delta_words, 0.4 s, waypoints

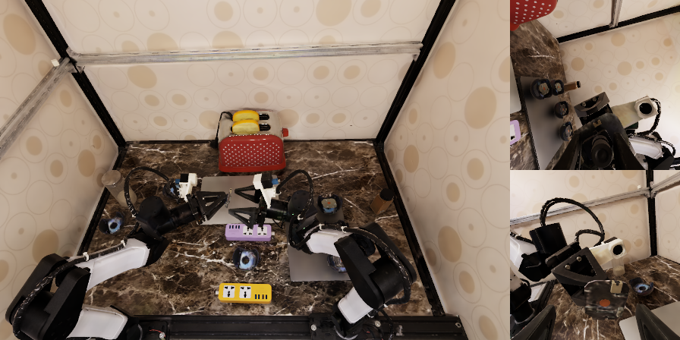R -75 660 399, -97 -13 18, 15 25 96, 76. L -119 665 412, 90 -2 43, 8 -97 -21, 31. Camera 903, -3 79 61, 100 3 0

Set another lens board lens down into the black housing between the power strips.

R left 11 down 5 away 7 tipnear 1 cw 1 close 1 L up 2 near 2 tipaway 0 close 11
